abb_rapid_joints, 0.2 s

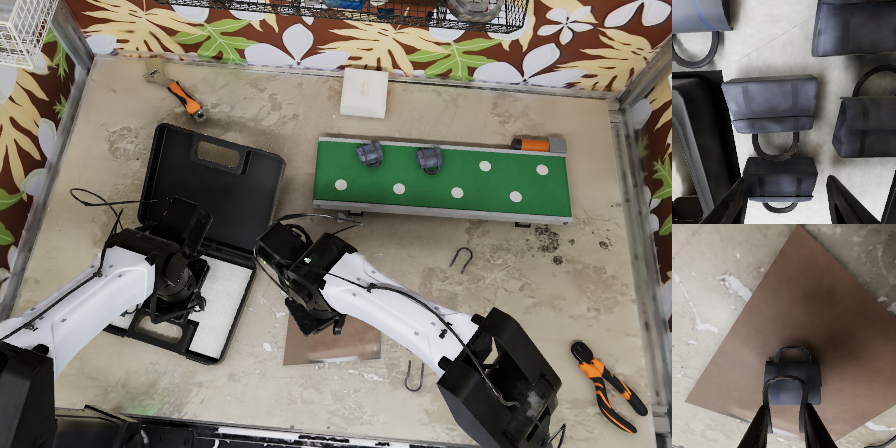R joints 53 121 92 -62 -1 16, 229 21 46, -4 0 -100, 60 -80 -3, 26. L joints -15 90 48 -46 -6 -91, 245 258 31, 3 9 -100, 97 -25 1, 55. Camera 62 -3 875, 37 2 -93, 8 -100 1
T_ROB_R: MoveAbsJ [53.4,121.2,92.4,-62.0,-1.1,16.2], vmax, fine, tool0;
T_ROB_R: g_MoveTo 25.8;
T_ROB_L: MoveAbsJ [-15.1,90.3,47.8,-45.8,-5.6,-91.1], vmax, fine, tool0;
T_ROB_L: g_MoveTo 54.5;

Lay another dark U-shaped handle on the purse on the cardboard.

T_ROB_R: MoveAbsJ [53.3,122.6,92.9,-60.6,1.0,16.2], vmax, fine, tool0;
T_ROB_R: g_MoveTo 15.6;
T_ROB_L: MoveAbsJ [-15.1,90.9,46.7,-45.1,-5.7,-91.5], vmax, fine, tool0;
T_ROB_L: g_MoveTo 54.3;
